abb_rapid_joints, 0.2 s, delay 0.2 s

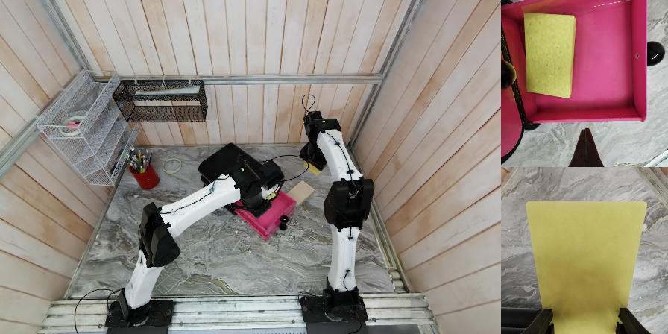R joints 5 125 127 -79 12 48, 471 -306 176, 23 -18 -96, -71 -70 -4, 56. L joints -56 124 124 -76 -8 -3, 286 -69 171, 25 -11 -96, -77 -62 -13, 0. Camera -123 -49 880, 64 0 -77, -2 -100 -1
T_ROB_R: MoveAbsJ [4.6,125.1,126.7,-78.6,11.7,48.5], vmax, fine, tool0;
T_ROB_R: g_MoveTo 56.1;
T_ROB_L: MoveAbsJ [-55.6,123.9,123.7,-76.2,-8.0,-2.7], vmax, fine, tool0;
T_ROB_L: g_MoveTo 0.0;

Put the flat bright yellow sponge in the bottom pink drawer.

T_ROB_R: MoveAbsJ [4.5,125.6,126.6,-78.1,10.5,48.2], vmax, fine, tool0;
T_ROB_R: g_MoveTo 52.0;
T_ROB_L: MoveAbsJ [-54.9,129.6,132.2,-81.8,-9.9,-1.9], vmax, fine, tool0;
